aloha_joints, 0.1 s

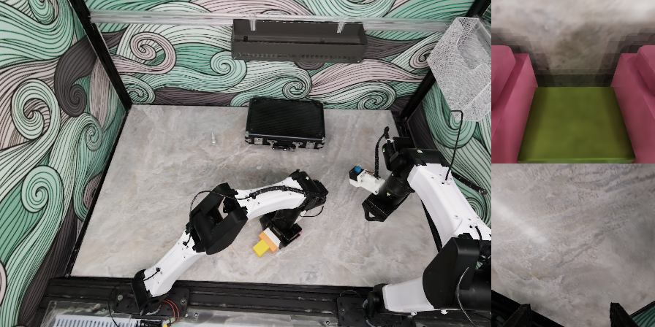R joints -1 87 70 -74 0 -45, 251 -312 129, -1 0 -100, 69 -72 0, 60. L joints -58 138 113 -84 4 -11, 193 -31 22, -21 23 -95, -73 -69 0, 63. Camera -101 34 873, 55 4 -83, 5 -100 -1
[-1.011, 2.401, 1.971, -1.462, 0.068, -0.197, 0.68, -0.024, 1.516, 1.216, -1.297, 0.004, -0.784, 0.64]

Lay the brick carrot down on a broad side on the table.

[-1.011, 2.409, 1.964, -1.495, 0.075, -0.197, 0.65, -0.024, 1.516, 1.216, -1.297, 0.004, -0.784, 0.65]
